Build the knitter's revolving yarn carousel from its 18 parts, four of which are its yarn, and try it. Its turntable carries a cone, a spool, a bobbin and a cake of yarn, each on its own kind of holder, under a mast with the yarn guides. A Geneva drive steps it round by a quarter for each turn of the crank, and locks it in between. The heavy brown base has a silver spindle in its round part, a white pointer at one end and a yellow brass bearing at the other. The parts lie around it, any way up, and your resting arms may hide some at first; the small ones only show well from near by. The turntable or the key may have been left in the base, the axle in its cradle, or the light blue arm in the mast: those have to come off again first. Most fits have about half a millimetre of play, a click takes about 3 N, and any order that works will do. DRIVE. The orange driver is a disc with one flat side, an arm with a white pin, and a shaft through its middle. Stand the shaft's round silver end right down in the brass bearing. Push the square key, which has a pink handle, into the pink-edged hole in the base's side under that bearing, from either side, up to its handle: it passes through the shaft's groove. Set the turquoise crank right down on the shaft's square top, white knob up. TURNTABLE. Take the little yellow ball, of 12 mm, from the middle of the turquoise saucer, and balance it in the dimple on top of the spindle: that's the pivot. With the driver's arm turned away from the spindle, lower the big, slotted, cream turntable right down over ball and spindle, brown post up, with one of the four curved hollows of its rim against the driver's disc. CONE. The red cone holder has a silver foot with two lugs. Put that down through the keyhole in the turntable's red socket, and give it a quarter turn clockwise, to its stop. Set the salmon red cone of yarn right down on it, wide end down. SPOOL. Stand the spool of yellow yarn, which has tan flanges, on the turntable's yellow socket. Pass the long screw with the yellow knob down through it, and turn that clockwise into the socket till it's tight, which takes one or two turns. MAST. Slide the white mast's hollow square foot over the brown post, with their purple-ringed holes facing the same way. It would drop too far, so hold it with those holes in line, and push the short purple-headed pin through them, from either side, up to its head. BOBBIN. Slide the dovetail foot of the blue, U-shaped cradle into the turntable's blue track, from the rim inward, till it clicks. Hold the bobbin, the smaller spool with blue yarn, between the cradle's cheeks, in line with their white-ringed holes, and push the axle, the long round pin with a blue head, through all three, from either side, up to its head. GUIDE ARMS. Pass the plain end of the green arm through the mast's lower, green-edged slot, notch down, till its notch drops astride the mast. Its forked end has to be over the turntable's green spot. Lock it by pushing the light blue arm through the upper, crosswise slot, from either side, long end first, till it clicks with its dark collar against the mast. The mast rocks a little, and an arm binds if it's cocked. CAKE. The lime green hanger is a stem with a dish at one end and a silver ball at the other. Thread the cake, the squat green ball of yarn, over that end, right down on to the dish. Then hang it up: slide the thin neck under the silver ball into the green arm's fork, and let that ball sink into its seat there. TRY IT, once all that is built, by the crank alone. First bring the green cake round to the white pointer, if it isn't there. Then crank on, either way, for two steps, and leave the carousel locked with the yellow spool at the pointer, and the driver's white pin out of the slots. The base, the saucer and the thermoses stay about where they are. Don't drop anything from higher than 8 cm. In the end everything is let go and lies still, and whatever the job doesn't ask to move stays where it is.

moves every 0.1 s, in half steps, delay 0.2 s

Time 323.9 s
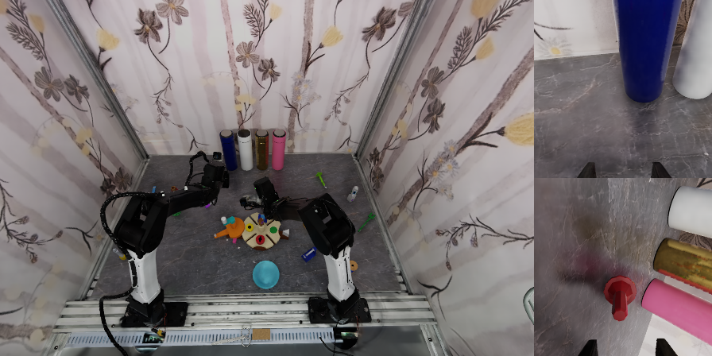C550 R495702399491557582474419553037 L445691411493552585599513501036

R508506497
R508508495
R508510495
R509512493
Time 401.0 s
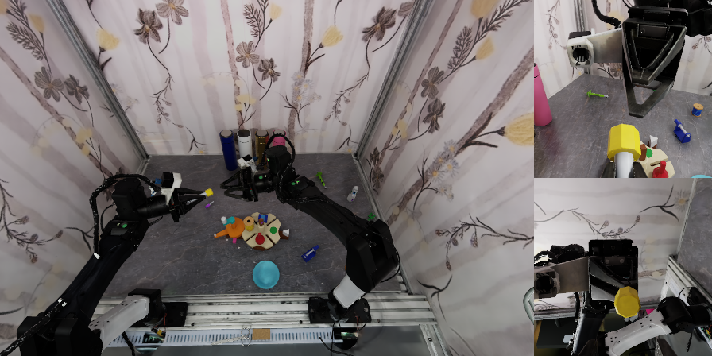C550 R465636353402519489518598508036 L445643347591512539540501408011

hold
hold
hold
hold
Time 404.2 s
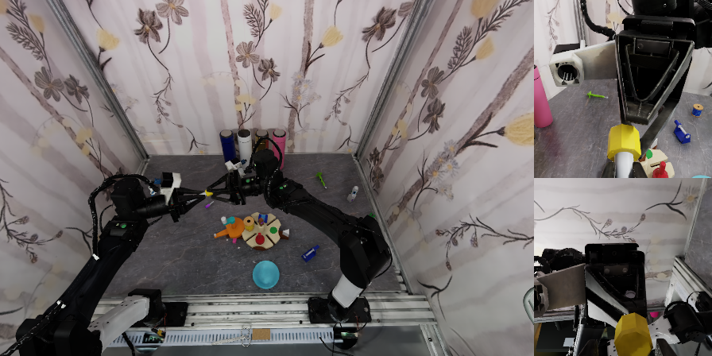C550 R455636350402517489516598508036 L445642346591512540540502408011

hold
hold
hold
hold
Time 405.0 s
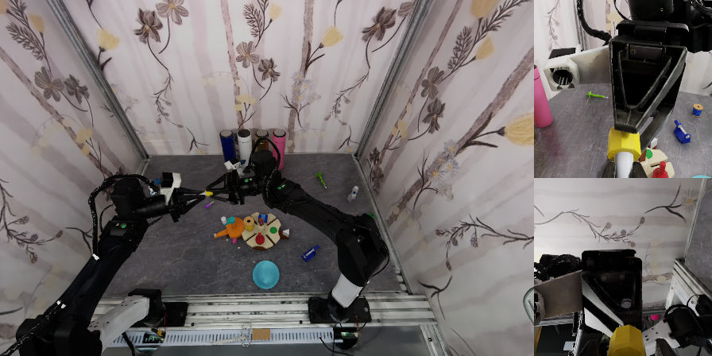C550 R454637351402517490516598507029 L445642346591512540540502408011

R500500500500500500480
R500500500502498502480
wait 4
L500502500500500500515
L500502500500500500515
L500500500500502500513
R502504498
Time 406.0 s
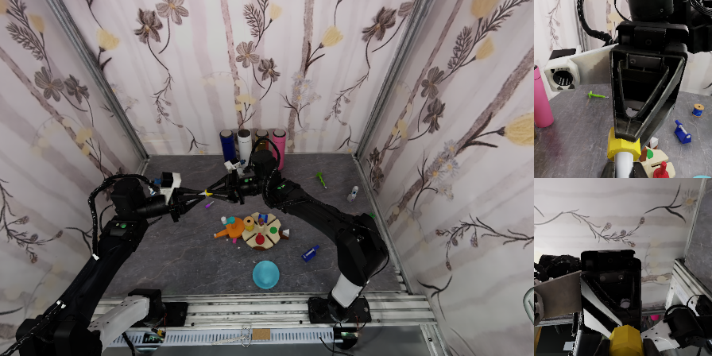C550 R454637351402516490516598508021 L445642347591512540540502408018

R502508498
R502508498496500496490
R502508498496500496490 L500498496
R502508498496500496490
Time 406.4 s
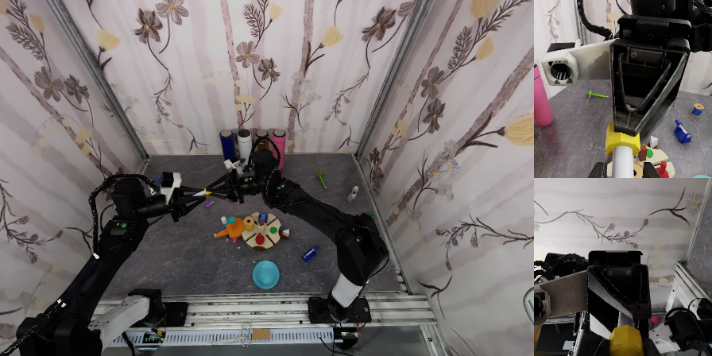C550 R454636351402515490514599509021 L445642347591512540540502408025

R502506498
R502504498
R512496503506504497490 L493502491498502500500
R524488506514506495490 L485508483496504502500
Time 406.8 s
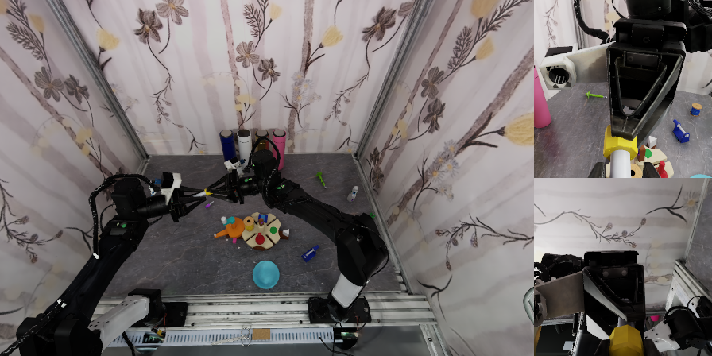C550 R454637351402516490516598508021 L445642346591512539539502408025

R542464507529510494490 L470508477
R558432507540512497490 L456506472
R556418503542512502490 L462502473
R558402497548510504490 L480512478501504506500
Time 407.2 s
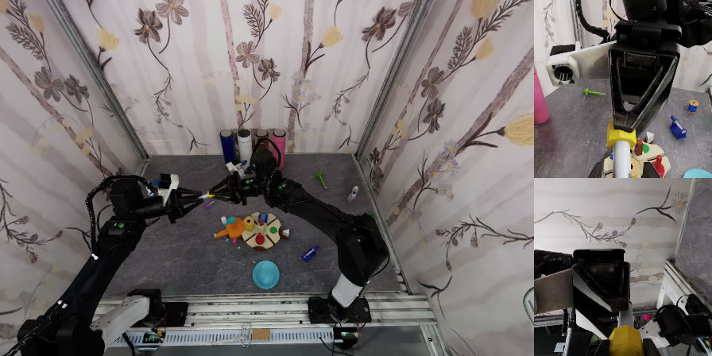C550 R456639352403522492521597511021 L442643345592513538538501408025

R559408493548510502490 L497524486503506512500
R555426495540510499490 L503528492501504512500
R559428491540510497490 L522548498501508516500
R561428485541510495490 L540568501498510520500
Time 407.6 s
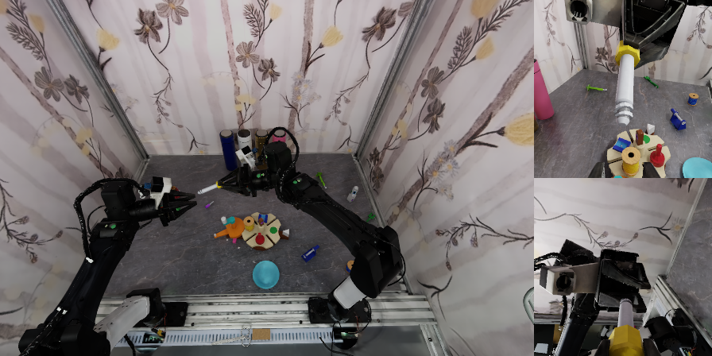C550 R465628352402522501521593529021 L438643343591515538537505407025

R559432485539510495490 L546572504500508522500
R562432479541512495490 L544578502500506522500
R564434475543512494490 L540584499502506520500
R562442475539512493490 L539592495498506520500
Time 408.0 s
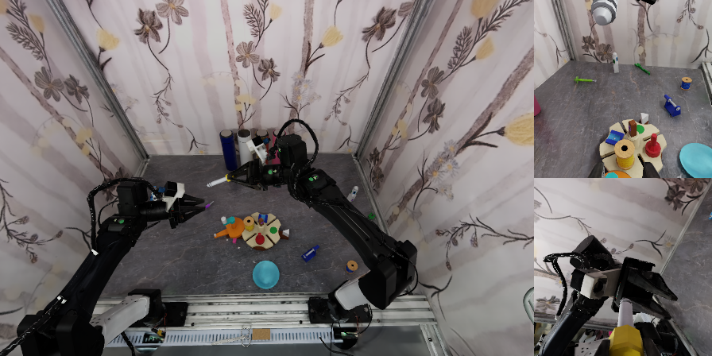C550 R473619351403523509524586544021 L444650343593522531529510405025

R562446477539512489490 L535600491499506518500
R562454479537514487490 L533596487500506518500
R560462481535516485490 L532594483501506516500
R545488492526516478490 L528592478499508516500
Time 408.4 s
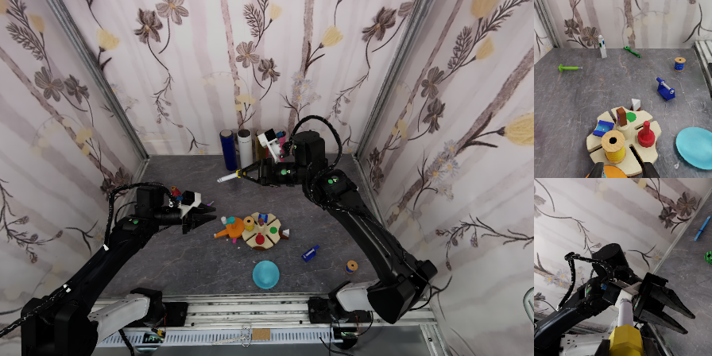C550 R481611348405524518530576557021 L451661341592530524522512403025

R530508504516516473490 L526594472499508516500
R517526517509518469490 L525594468499510518500
R503554532499518462490 L516570477499506514500
R489576539494516457490 L505546488497500508500
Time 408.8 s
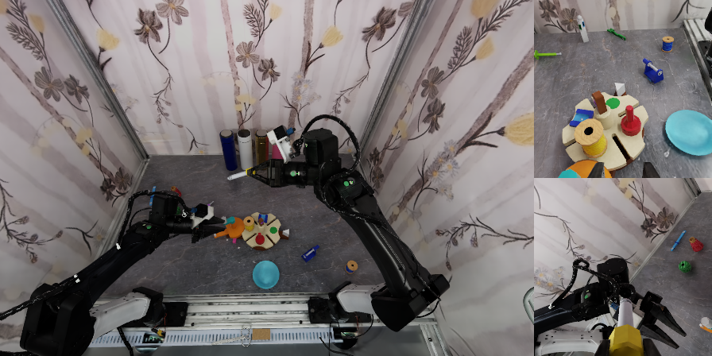C550 R487608347409530527541565564021 L457672337591536517514512402025

R489570533493512463490 L496526498
R492576529493512461490 L494522496
R494572526493510459490 L494520496
R494550520499508468490 L494522496
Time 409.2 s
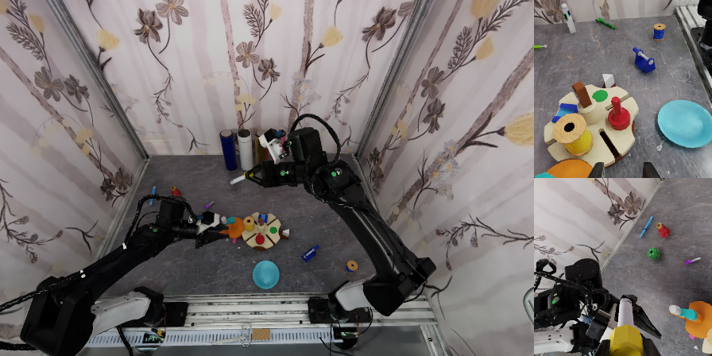C550 R485619352418548530556559559021 L459677335591539515510513401025

R495560518497506464490 L494522496496498504500
R499574516496504457490 L494522496496498504500
R499552510499502466490 L496518496
R501560510499502462490 L496512498
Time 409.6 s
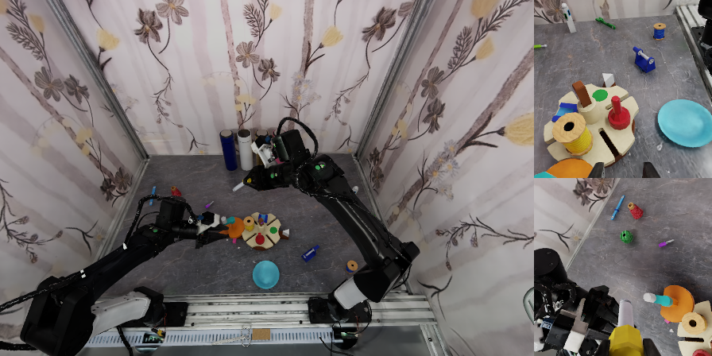C550 R482629355429564530567549555021 L458678335591540515510513401025

R505566506500500456490 L498506500
R504570504500498450490
R506580504499496446490
R514582501499494444490
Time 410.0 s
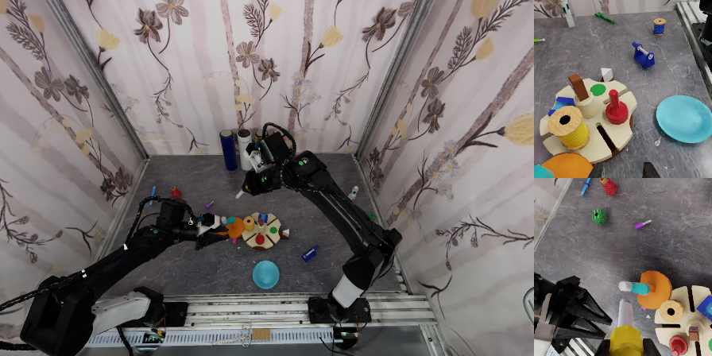C550 R480639356442577528575536555021 L458679334590541515511512401025

R520576500501494442490
R516568499503492446490
R512562499504490452490
R512544499503492466490
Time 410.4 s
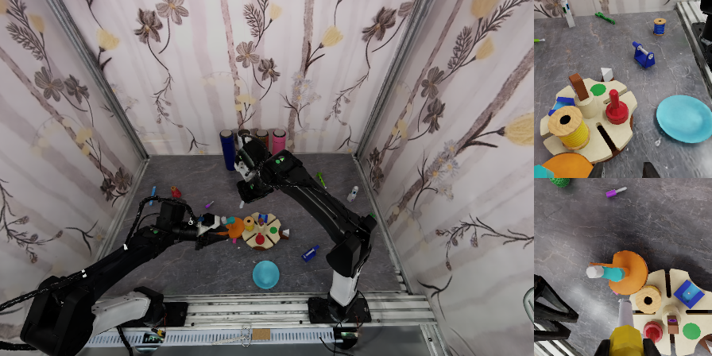C550 R479652356463590523579517559021 L458679334590541515511512401025

R514538499502496474490
R514532499501498482490
R512532497501498486490
R510540495499498486490
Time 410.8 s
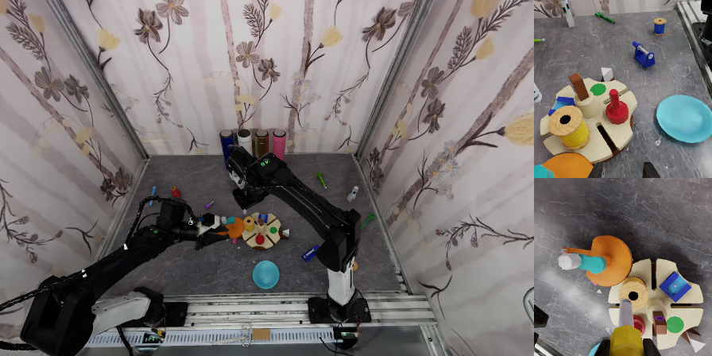C550 R478660356476595522578505563021 L458679334590541515511512401025

R506536497499498488490
R502526498501500490490
R502526500503500492490
R502530500501500490490
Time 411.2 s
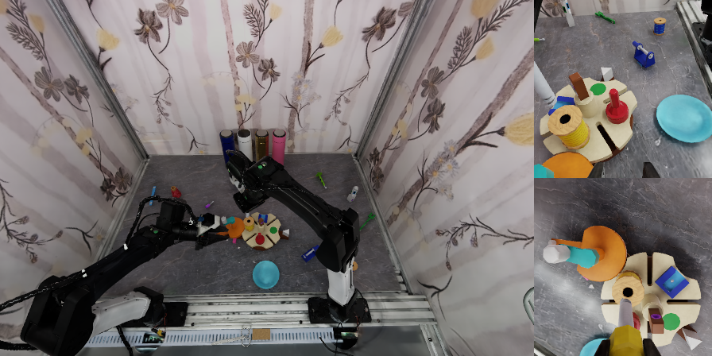C550 R480664355481596521577501564021 L458680334590541515511512401025

R504532498501500490490
R502522500501500492490
R504518500500500494490
R504514500
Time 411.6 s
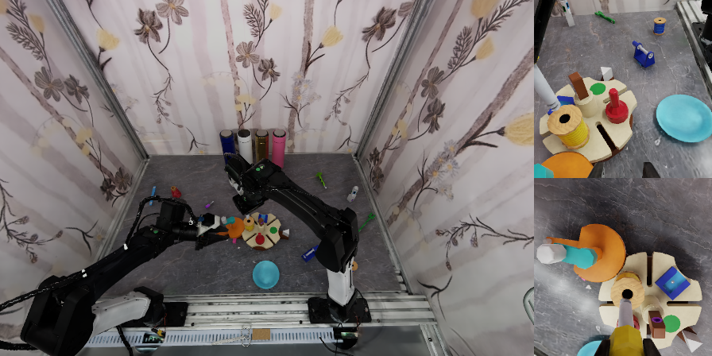C550 R479667355483596521577500564021 L458680334590541515511511401025

R504514500
R506512500
R506510500
R504510500
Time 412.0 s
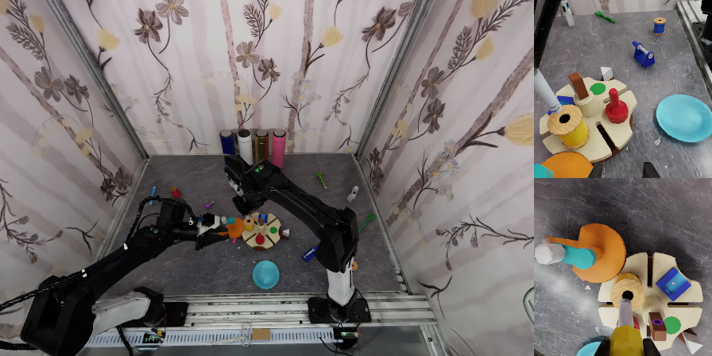C550 R479667355483596521576499565021 L458680334590541515511511401025

R502506500
R500504500
hold
hold
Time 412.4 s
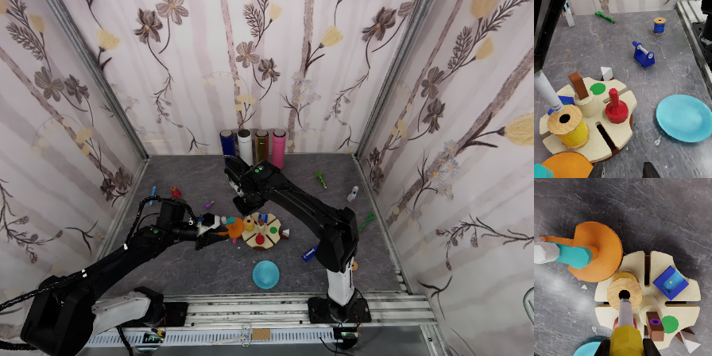C550 R480668355485596522576498564021 L458680334590541515511511401025

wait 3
R498502498
R496502498502500498490
R496508498
R498514500
R500518502
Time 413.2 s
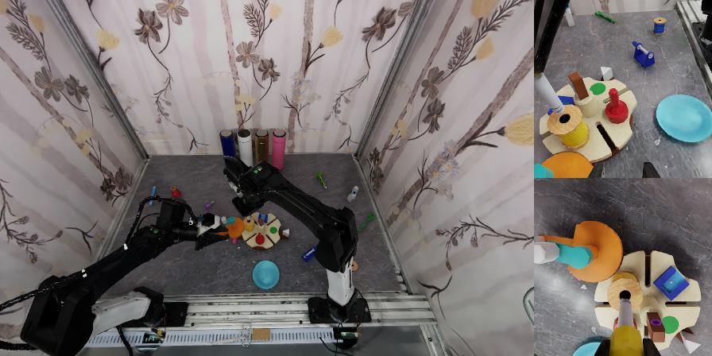C550 R479669355485596522576497565021 L458680334590541515511511401025

R500512504
R500504504
R498498504
R500496502
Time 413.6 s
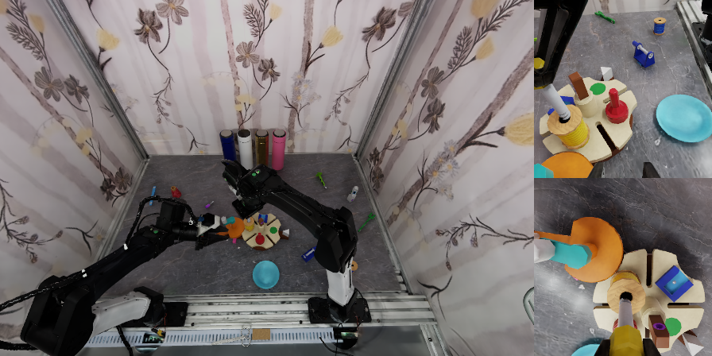C550 R479672355487597522576496565020 L458680334590541515511511401025

R500494502
R502494502
R502494500
R502494500
R502496500
R502496500
R502494500
R502494500
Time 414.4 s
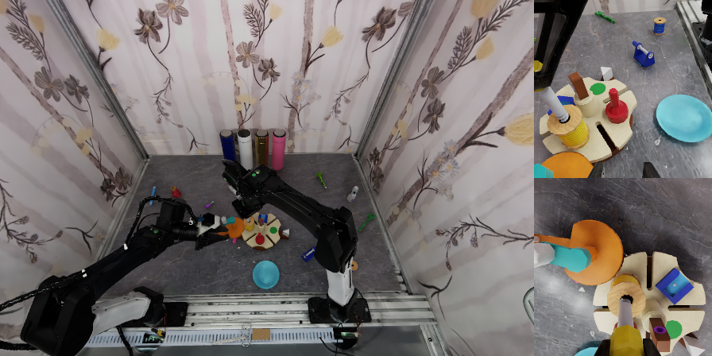C550 R479672355486597522576496565021 L458680334590541515511511401025

R502494500
R502494500
R500494500
R500494500
R500494500
R500494500
R500494500
R500494500
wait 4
R502500502
R504502504
R502504504
R502506502
R502508504
R502510504
R502512502
R502514502
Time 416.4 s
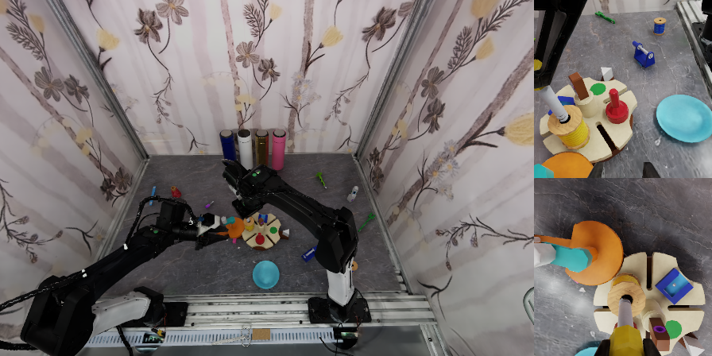C550 R479671355486596523576496565021 L458680334590541515511512401025

R502514502
R502516504
R500518504500500500490
R500522504
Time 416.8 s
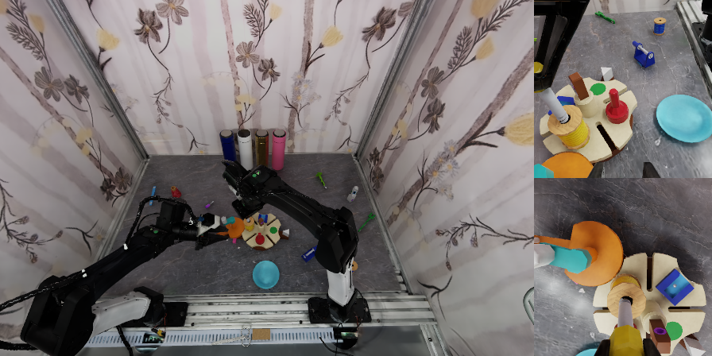C550 R479672355486596523576496565021 L458680334590541515511512401025

R500522504
R502528502500500500490
R502528502
R502534502
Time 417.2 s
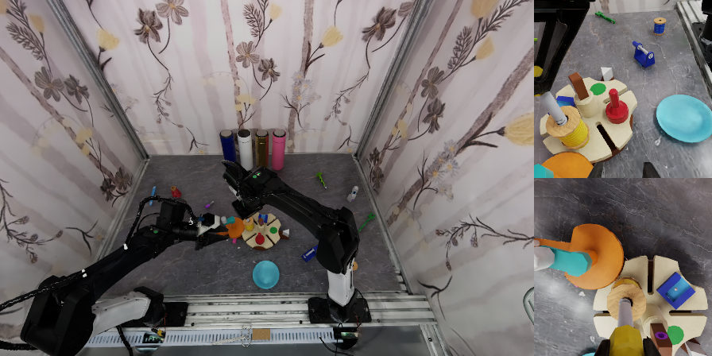C550 R479673355484596524576496565021 L458680334590541515511512401025

R502540502
R502542502496500496490
R500500500500500500490
hold
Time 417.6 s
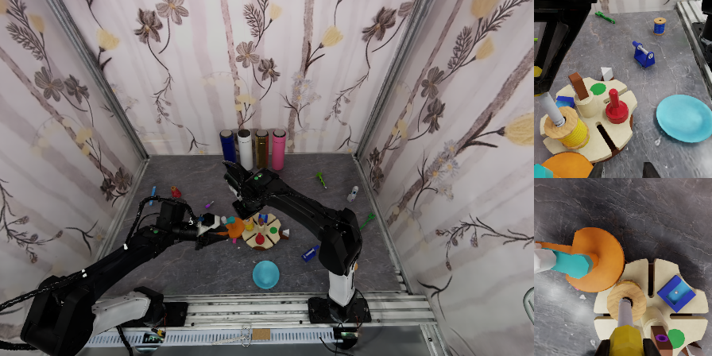C550 R479673355482595525576497565021 L458680334590541515511512401025

hold
hold
hold
hold
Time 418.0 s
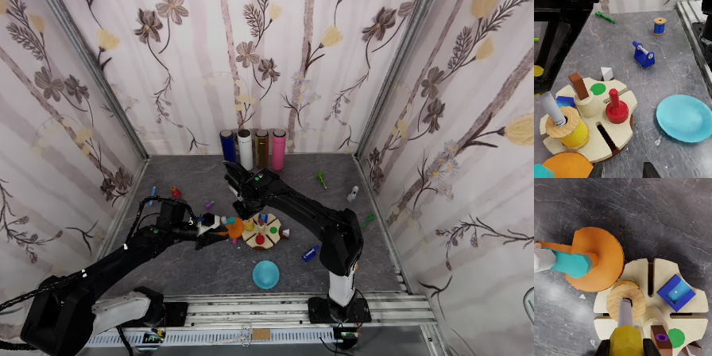C550 R479673355482595525576497565021 L458680334590541515511512401025

R500504502
R500506500
R500506500
R500506500
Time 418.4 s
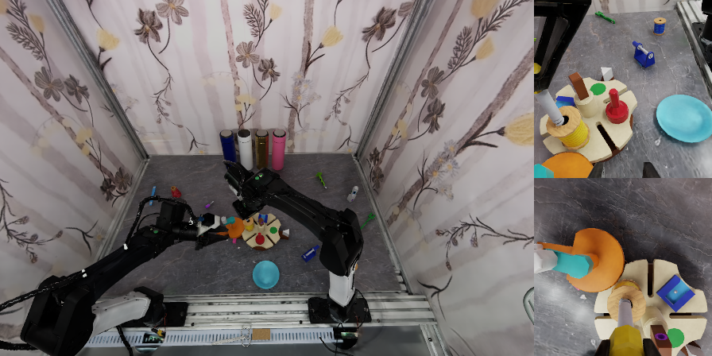C550 R479672355482595526576497565021 L458680334590541515511512401025

R498504502
R498500502
R494492505498500498490
R491486507496500496490
R498492502493500493490
R509502493491500489490
R517512485489500487490
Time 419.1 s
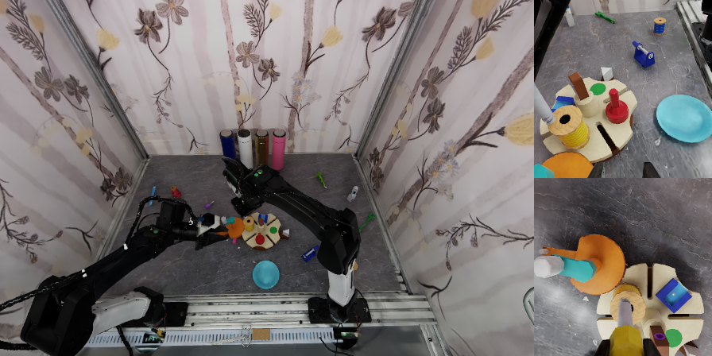C550 R477668357481595526576497565021 L458680334590541515511512401025

R515516487491500489490
R511516493495500494490
R506514497496500496490
R504514498
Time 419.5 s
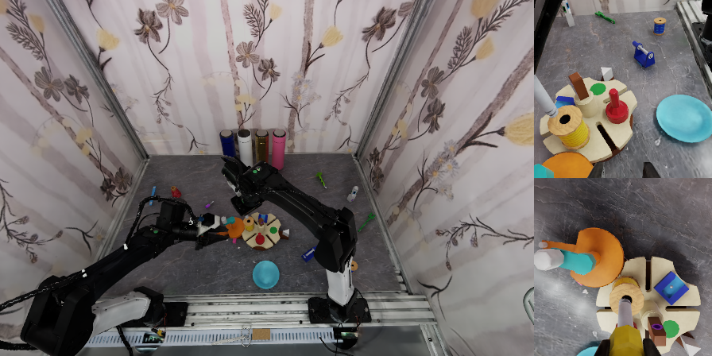C550 R478668356484596524576496565021 L458680334590541515511512401025

R504514498
R504514498
R504512498
R504512498
R504512498
R502510498
R502508500
hold
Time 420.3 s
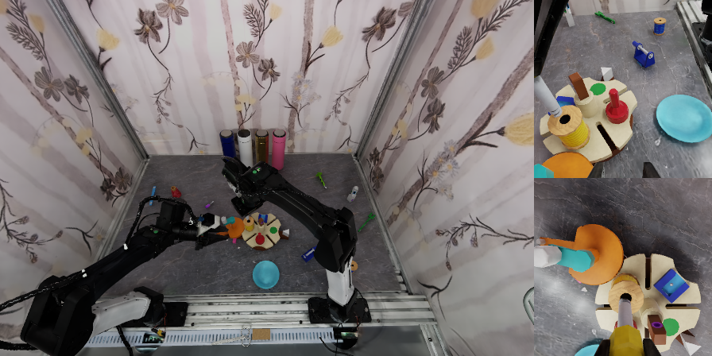C550 R479669355485596523576496565021 L458680334590541515511512401025

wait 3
R500502498
R500504498
R500508498
R498508500
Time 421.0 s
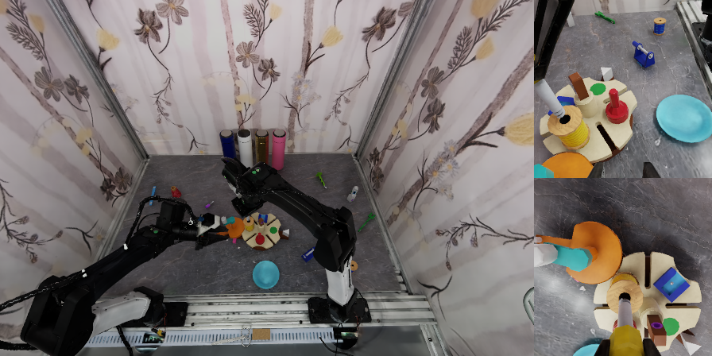C550 R479670355487597522576496565021 L458679334590541515511512401025

R496508504
R494502503
R494502503
R494502503
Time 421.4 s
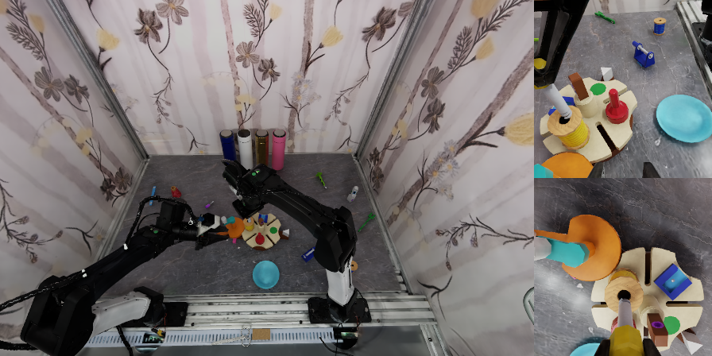C550 R480672355488597521576496565021 L458679334590541515511512401025

R494502503
R494502503
R494502503
R494502503
R494502503
R494502503
R502496500500500502490
R512488497500502500490
R506486499
R502484502
R498482506502500502490
R491480509
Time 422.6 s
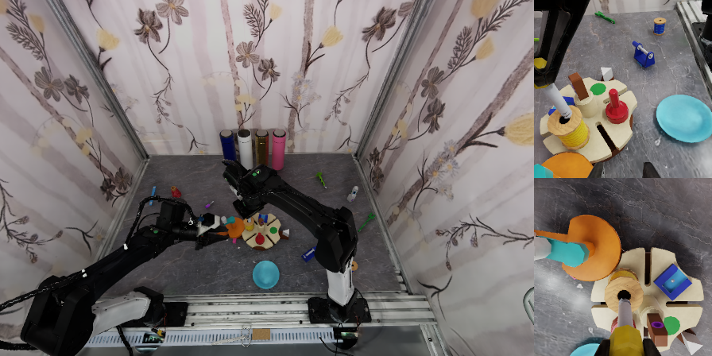C550 R480672355488597521576496565021 L458679334590541515511512401025

R489482509
R489484507
R494486505
R494484505
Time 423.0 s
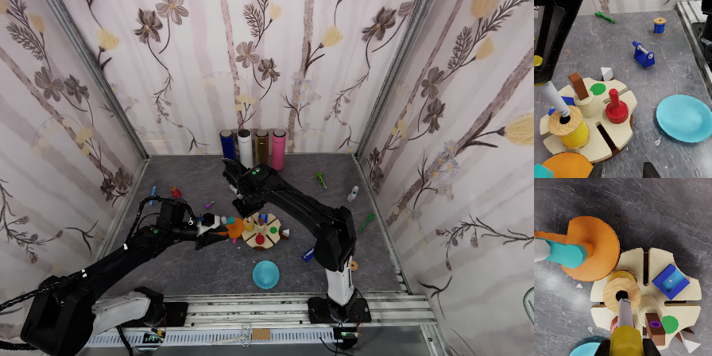C550 R480671355488597521576496564021 L458679334590541515511512401025

R494484505
R494486503
R498494502
hold
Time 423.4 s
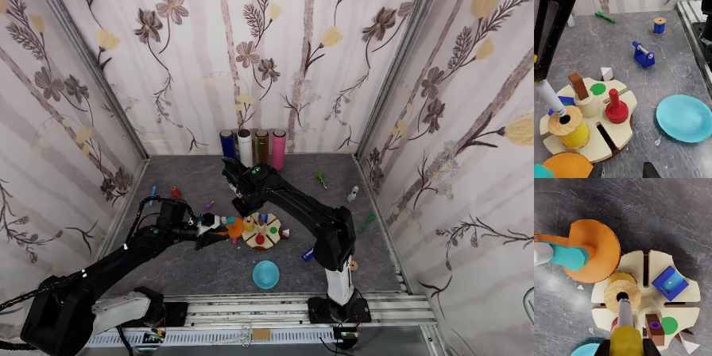C550 R479670356487597522576496565021 L458679334590541515511512401025

hold
R496500496
R495502492
R495508492
R496514496
R498520496
R496518496
R496510496
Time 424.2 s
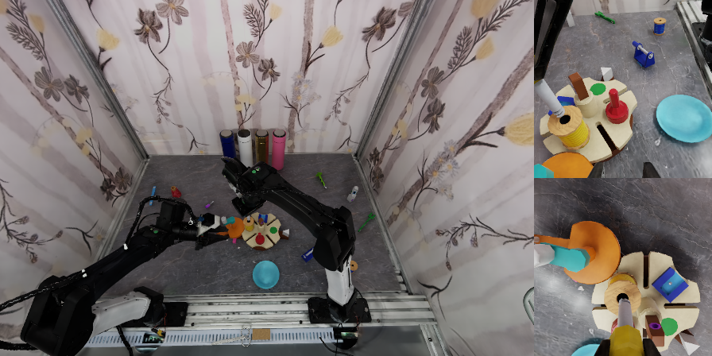C550 R479670356487597522576496565021 L458679334590541515511512401025

R494502498
R496502498
R496502496
R496502496
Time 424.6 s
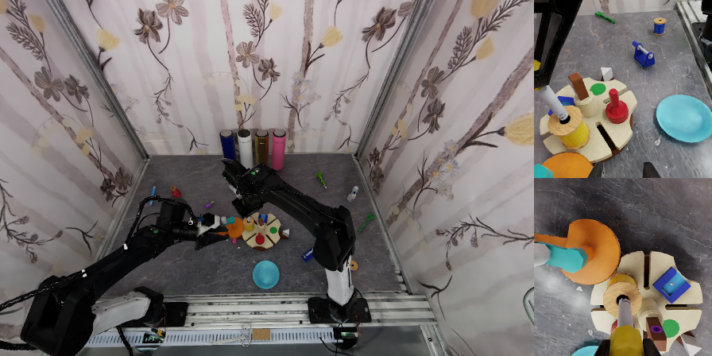C550 R479672356488597521576496565021 L458679334590541515511512401025

R496500496
R498494496
R498492498
R502492498
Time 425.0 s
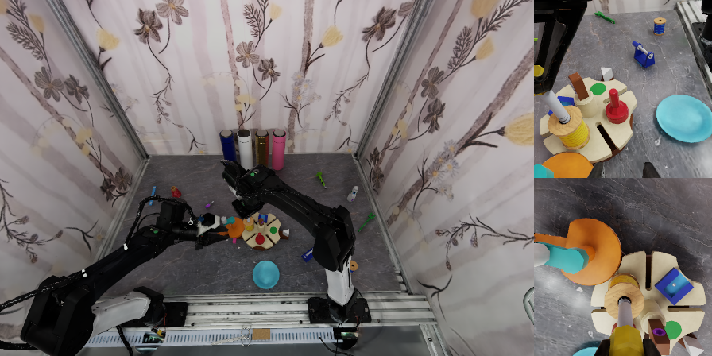C550 R479673355488597521576496565021 L458679334590541515511512401025

R502490500
R502492498
R500496500
hold
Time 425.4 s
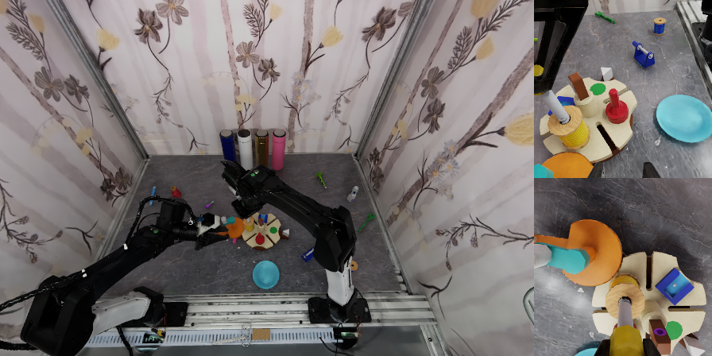C550 R479673355487597522576496564021 L458679334590541515511512401025

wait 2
R500504500
R498508500
R498510500
R498510500
R500508500
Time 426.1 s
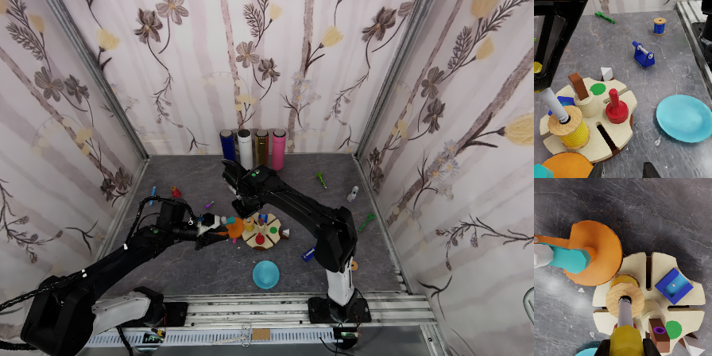C550 R479672355487597522576496564021 L458679334590541515511512401025

R500508502
R500508500
R498508502
R498508502502500502490
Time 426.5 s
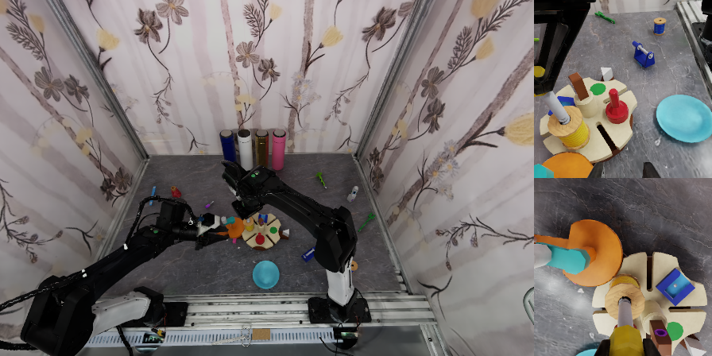C550 R479673355487597522576496564021 L458679334590541515511512401025

R498510502
R498512502
R496508504
R496508504
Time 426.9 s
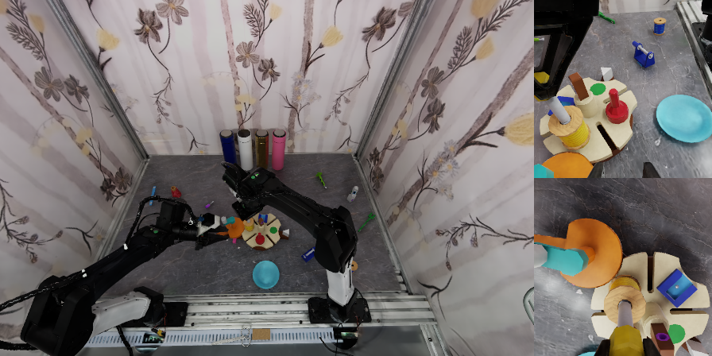C550 R479675355487597522576496564021 L458679334590541515511512401025

R498512502
R498508502
R498508502
R496508504
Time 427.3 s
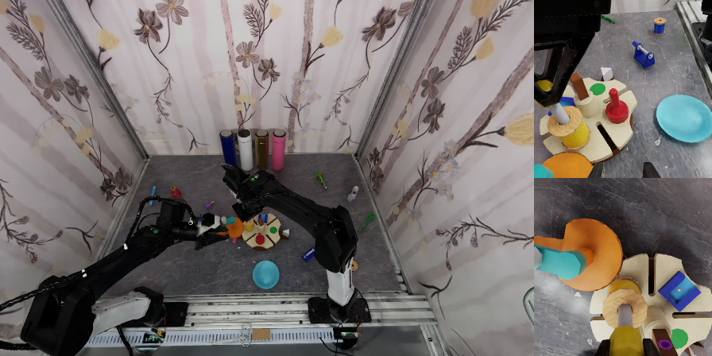C550 R479678355487597522576496564021 L458679334590541515511512401025

R498508502
R498510502
R498512502
R500510502
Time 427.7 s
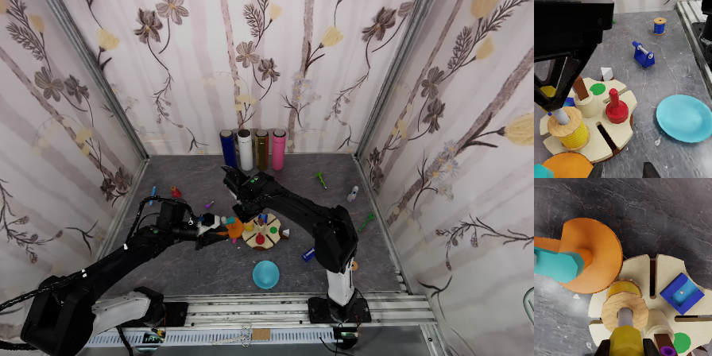C550 R479680355487597522576496564021 L458679334590541515511512401025

R502510502
R502508502
R504508502
R504504504
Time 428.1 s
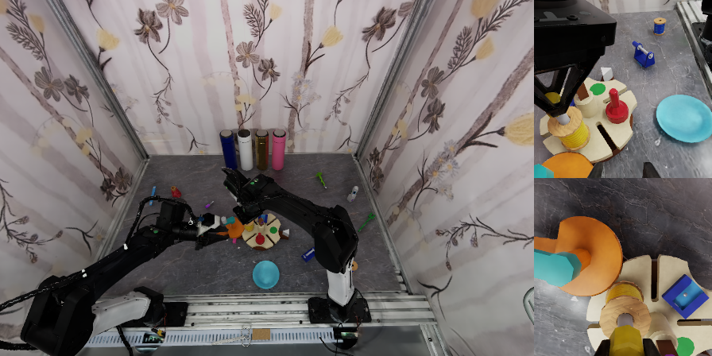C550 R479682355487597522576496564021 L458679334590541515511512401025

R502502504
R502502502
R502502502
R502502502
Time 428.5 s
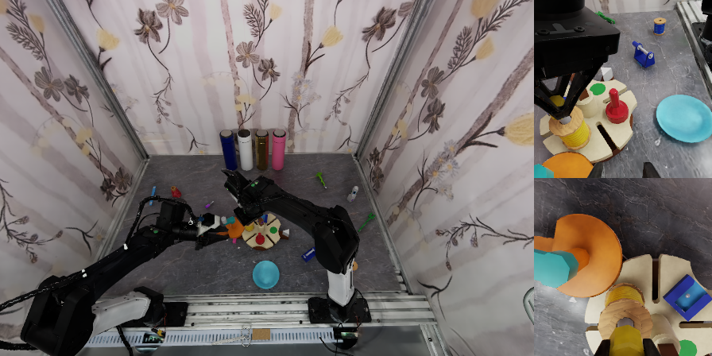C550 R479684355487597522576496564021 L458679334590541515511512401025

R502502504
R502502502
R502502502
R500502502
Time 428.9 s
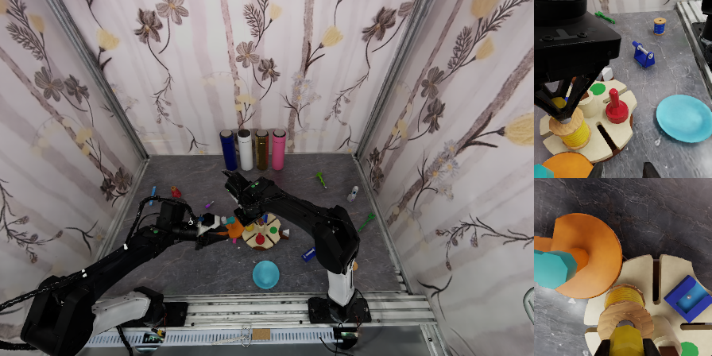C550 R479685355487597522576496564021 L458679334590541515511512401025

hold
R502502504
R502502504
R502504504
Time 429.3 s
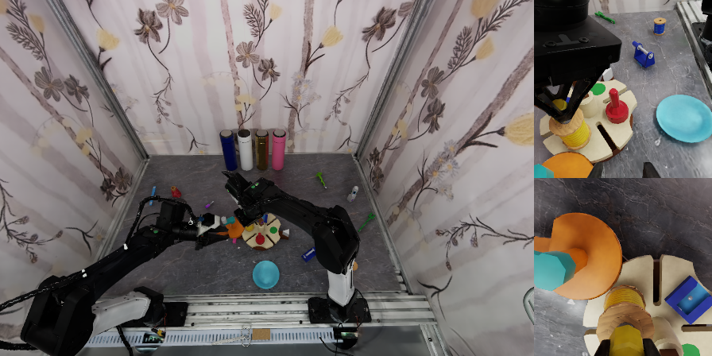C550 R479685355487597522576496564021 L458679334590541515511512401025

R500506502
R500508502
R500510502
R502512504
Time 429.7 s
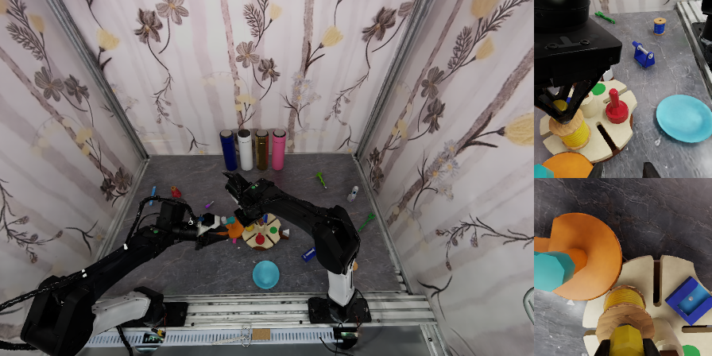C550 R479686355486596523577496564021 L458679334590541515511512401025

R502514504
R502516502
R500518502496500500490
R500518502
